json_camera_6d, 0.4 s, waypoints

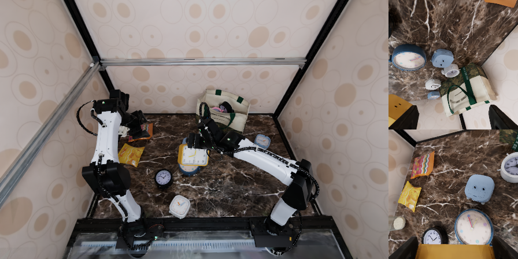R 5 55 783, -47 1 88, 88 12 46, 83. L -234 -6 780, 38 28 88, -29 -87 40, 77. Camera 882, 1 -64 -77
{"right": {"position": [0.005, 0.055, 0.783], "rotation": [0.099, -0.993, 0.062, 0.879, 0.117, 0.463], "gripper": 0.083}, "left": {"position": [-0.234, -0.006, 0.780], "rotation": [-0.879, 0.410, 0.246, -0.295, -0.870, 0.396], "gripper": 0.077}}

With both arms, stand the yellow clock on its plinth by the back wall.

{"right": {"position": [-0.082, 0.018, 0.868], "rotation": [0.598, -0.797, -0.086, 0.683, 0.450, 0.575], "gripper": 0.043}, "left": {"position": [-0.229, 0.001, 0.784], "rotation": [-0.845, 0.476, 0.244, -0.339, -0.829, 0.445], "gripper": 0.078}}
